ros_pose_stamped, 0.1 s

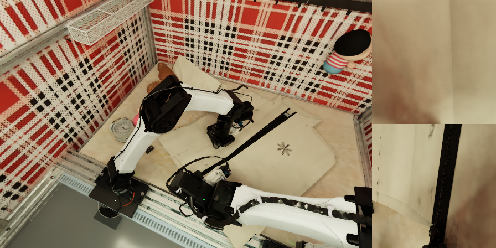R 91 60 84, 46 39 -80, -40 -71 -58, 9. L 294 32 25, -12 4 -99, -57 -82 4, 7. Camera -116 -7 700, 55 24 -80, 40 -92 0
right_pose: {position: {x: 0.0910, y: 0.0601, z: 0.0840}, orientation: {x: -0.909, y: 0.270, z: -0.174, w: 0.267}}
right_gripper: {position: 0.0087}
left_pose: {position: {x: 0.2937, y: 0.0321, z: 0.0255}, orientation: {x: 0.951, y: -0.302, z: -0.061, w: 0.001}}
left_gripper: {position: 0.0068}

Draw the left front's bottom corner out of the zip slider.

right_pose: {position: {x: 0.0888, y: 0.0677, z: 0.0934}, orientation: {x: -0.898, y: 0.279, z: -0.170, w: 0.295}}
right_gripper: {position: 0.0000}
left_pose: {position: {x: 0.3223, y: 0.0244, z: 0.0258}, orientation: {x: 0.954, y: -0.299, z: 0.004, w: 0.004}}
left_gripper: {position: 0.0000}
